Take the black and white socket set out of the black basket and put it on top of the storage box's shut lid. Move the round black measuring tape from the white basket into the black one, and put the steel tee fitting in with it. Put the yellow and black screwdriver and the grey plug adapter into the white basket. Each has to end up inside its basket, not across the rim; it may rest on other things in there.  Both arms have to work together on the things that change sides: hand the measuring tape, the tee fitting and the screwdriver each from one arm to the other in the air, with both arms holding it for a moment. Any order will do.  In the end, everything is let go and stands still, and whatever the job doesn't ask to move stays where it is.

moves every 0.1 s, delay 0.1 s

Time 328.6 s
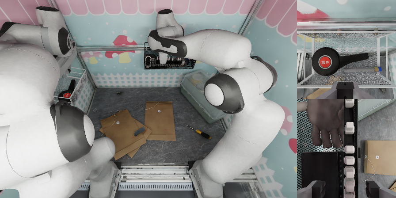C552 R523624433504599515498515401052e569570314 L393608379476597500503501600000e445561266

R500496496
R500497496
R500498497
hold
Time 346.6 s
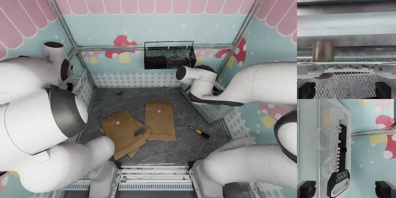C552 R594642392574557536551418525077e592560273 L372639377466594496502505600076e439560274

L513503493497498498500
L513503493497498498500
L513503493497498498500
L513503493497498498500
L513502494497498498500
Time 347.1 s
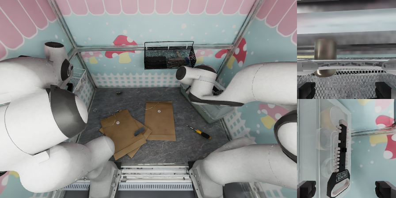C552 R594642392574557536551418525077e592560273 L372639376466594495502506600076e439560274

L511501496
L507499498
L501497499
L497496500
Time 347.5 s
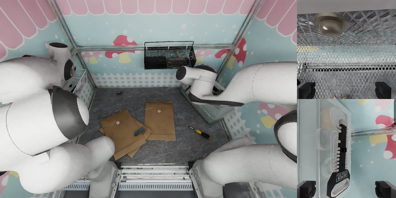C552 R594642392574557536551418525077e592560273 L376640375468594491500509600076e440560274

L496496500
L495497501
L495498501
L496499501
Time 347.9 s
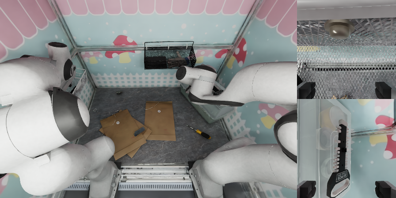C552 R594642392574557536552418525077e592560273 L376639374468594492499508600076e440560273

L497500502
L498500502
L498500503
L498500503
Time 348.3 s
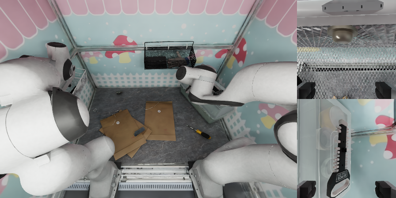C552 R594642392574557536552418525077e592560273 L375639374468594492499508600076e440560273

L498500503
L498500502
L499500502
hold
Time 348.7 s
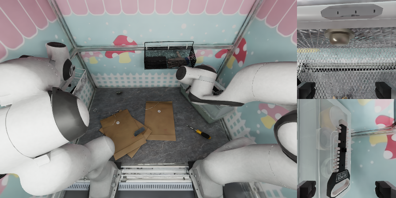C552 R594642392574557536552418525077e592560273 L375639374468594493500508600076e440560273

L501491505503501500493
L504481508506502500493
L511464507504502501487
L519449503501502502500
L530437497495502503487
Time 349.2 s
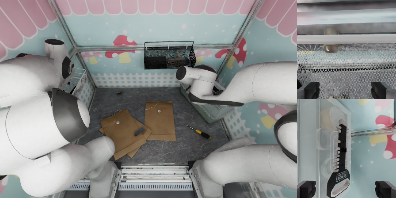C552 R594642392574557536552418525077e592560273 L375634377468595497502504600060e441560272

L539431493490502504500
L543447488486504508495
L542466484483507511500
L537487480480509514500
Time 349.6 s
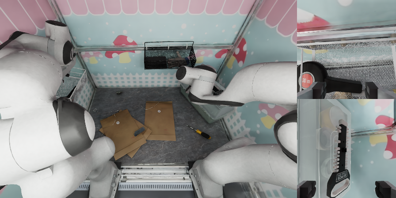C552 R594642392574557536552418525077e592560273 L386616376463593491506512599049e445561267

L532500478479510516500
L530505477479510517500
L529506475479511518500
L529506473480511519500
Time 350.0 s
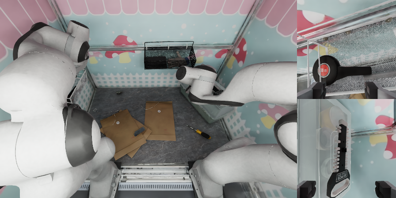C552 R594642392574557536552418525077e592560273 L396616371450584479513532594049e448562266

L529504472480511519500
L529502472481511519500
L528501472481512519500
L527501473481512520500
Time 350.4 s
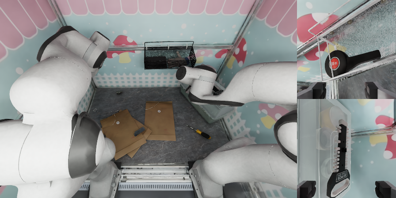C552 R594642392574557536552418525077e592560273 L406618366436571470518552584049e450562264

L525502473481512520500
L519504474481512520500
L513506476481512520500
L503509477481513520500
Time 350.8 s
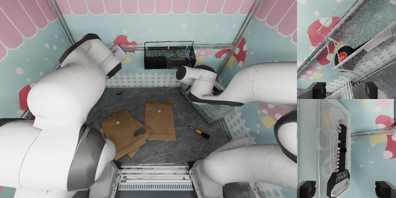C552 R594642392574557536552418525077e592560273 L414621360422553467518570570049e452563262

L496511478481513520500
L491513479482513520500
L489514480482512520500
L489514481482513520500
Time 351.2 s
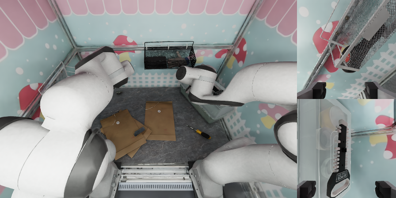C552 R594642392574557536552418525077e592560273 L413626355411534469514584553049e453564261

L490515482481513520500
L491515483481514520500
L491516485481514520500
L492517486481515520500
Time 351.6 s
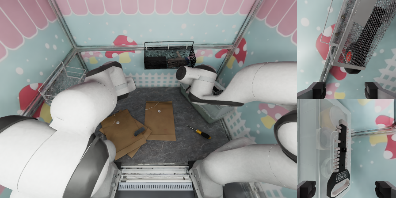C552 R594642392574557536551418525077e592560273 L410632349404514475505594534049e454564261

L492518488481515519500
L493519489481515519500
L493520490481515519500
L490518492482514517500
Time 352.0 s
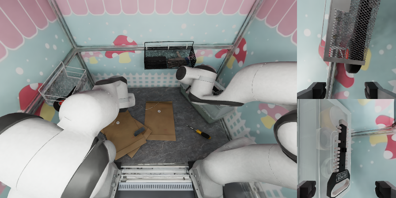C552 R594643392574557536551418525077e592560273 L406638344401495486493598516049e454564261

L489516495484513516500
L489511497488512513500
L490506501492509510500
L491501503496507507500e494497511
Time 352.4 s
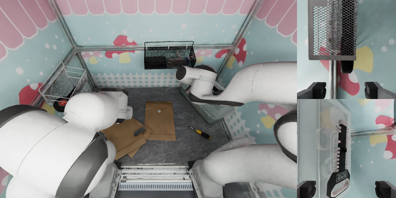C552 R594642392574557536552418525077e592560273 L402643341402482497482598501049e453563264

L492499506499505505500
L491498506500504504500
L491499507500504503500
L491499506500504503500
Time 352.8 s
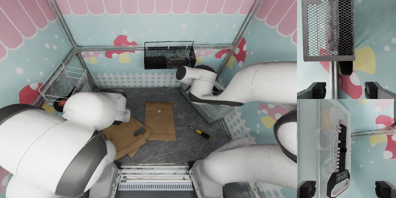C552 R594642392574557536551418525077e592560273 L399643340402479499479598499049e453563265

L491500506500504503500
L494501506500504503500
L496501506501504502500
L497501506501504502500
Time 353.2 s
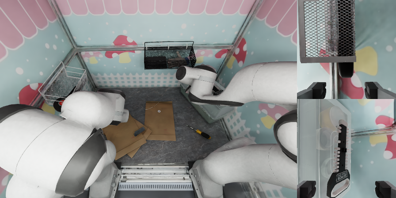C552 R594642392574557536551418525077e592560273 L397643340402478500478597498049e452563265

L498501506501504502500
L498501506501504502500
L498501506501504502500
L498502505501503501500
L498503503
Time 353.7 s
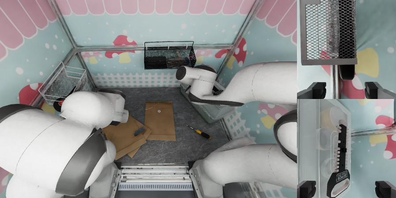C552 R594642392574557536551418525077e592560273 L397643341403476502476597498049e452563266

L499503502
L500502501
hold
hold
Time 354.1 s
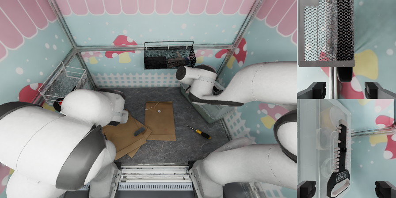C552 R594642392574557536551418525077e592560273 L396644342403476503476597499049e452562267

hold
L500498500
L500498500
L500498500
L500498500
L500498500
L500498500
L492496501
L483494501
L477493500
